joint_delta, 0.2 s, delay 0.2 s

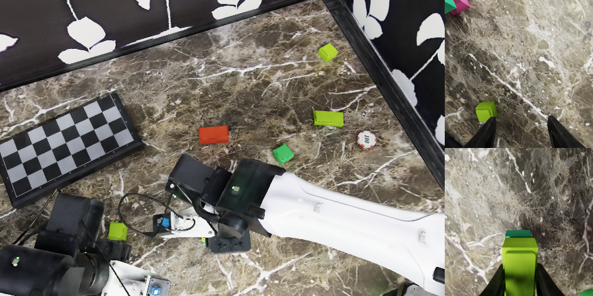R joints 44 101 75 -56 -4 -32, 252 -59 87, 5 14 -99, 96 -27 1, 31. L joints -32 91 65 -57 8 91, 241 126 94, 1 -19 -98, -84 54 -11, 56. Camera 132 -15 763, 36 -14 -92, -35 -94 0

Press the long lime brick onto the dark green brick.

R499495497500500496469 L500500500500500500499
